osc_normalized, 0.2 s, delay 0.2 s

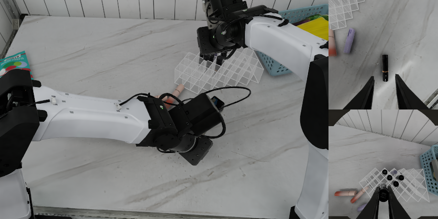R 476 -106 153, 61 18 -77, 28 -96 -1, 20. L 210 -77 67, 37 -34 -87, -67 -74 0, 43. Camera -149 -21 728, 57 4 -82, 6 -100 -1

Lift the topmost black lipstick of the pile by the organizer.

[0.002, -0.002, -0.002, -0.001, -0.004, -0.002, 0.86, 0.008, 0.002, -0.003, 0.001, -0.004, 0.008, 0.10]
